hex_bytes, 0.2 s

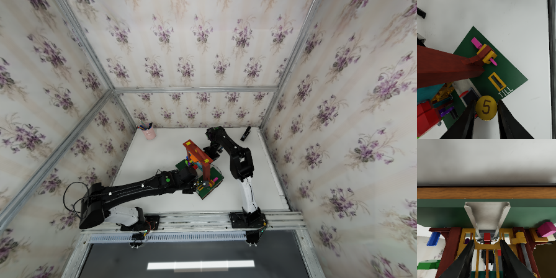R -11 772 455, -36 87 -33, 67 0 -75, 35. L -70 751 302, 43 84 34, -1 38 -93, 31. Camera 883, 0 76 65, 100 0 0

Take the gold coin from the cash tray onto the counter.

80080080080080080092084C83180A78470196AFFF
